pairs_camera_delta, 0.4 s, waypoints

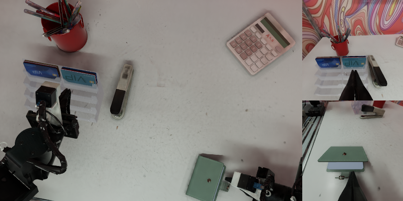R 198 200 760, -77 -15 62, 35 -91 22, 0. L -192 -13 698, 18 -81 56, 98 19 -4, 0. Camera 817, -1 -24 -97

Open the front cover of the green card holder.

R: position x=-29 y=-21 z=-8 rotation rx=-0.7 ry=+0.6 rz=-0.2 | L: position x=+0 y=+0 z=+0
